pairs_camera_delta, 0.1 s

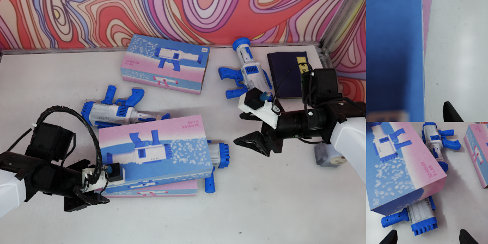R 138 16 694, -78 9 62, 29 -82 49, 65. L -190 167 715, 50 37 79, 16 85 -50, 41. Camera 795, 2 -49 -87

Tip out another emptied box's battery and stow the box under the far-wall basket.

L: position x=+0 y=+0 z=-1 rotation rx=+0.5 ry=+0.0 rz=+0.0 grip=-41
